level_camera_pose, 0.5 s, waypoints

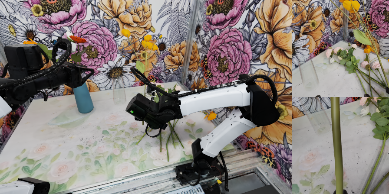R -6 430 527, -21 44 87, 97 22 11, 4. L -217 239 515, 58 17 79, 81 -1 -59, 44. Camera 633, 0 57 82, 100 0 0
R498607382479544587597522511004 L446560379558517579581499441044

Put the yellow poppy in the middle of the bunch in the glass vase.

R482595388445514582583519553000 L446560379557517580581499442045
